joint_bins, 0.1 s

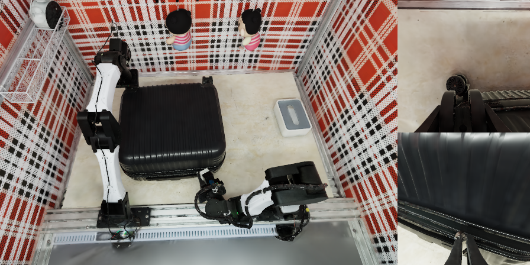R joints 95 96 20 52 67 22, 128 5 105, 88 43 -18, 44 -90 0, 8. L joints -2 129 133 -71 -2 -2, 524 293 185, 40 3 -92, 2 -100 -2, 44. Camera -166 17 930, 50 -1 -86, -4 -100 -1

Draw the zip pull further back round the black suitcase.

128 128 128 127 128 128 0 128 128 128 128 128 128 2
